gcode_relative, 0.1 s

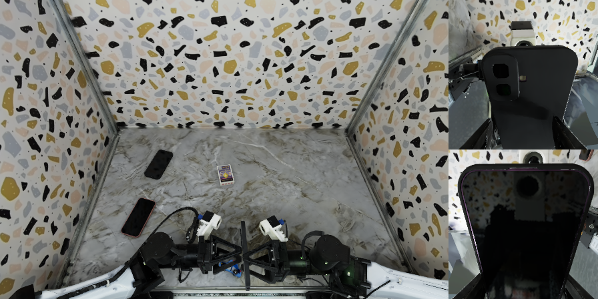R 48 -4 254, 0 100 -1, -1 -1 -100, 74. L 70 23 245, -1 -100 9, -1 9 100, 60. Camera -138 62 889, 65 -1 -76, 0 -100 1

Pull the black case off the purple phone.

T1 G91 G1 X0.5 Y-0.1 Z-0.3 A0.0 B0.0 C0.0 S63.1
T2 G91 G1 X0.0 Y0.0 Z0.0 A0.0 B0.0 C0.0 S60.3
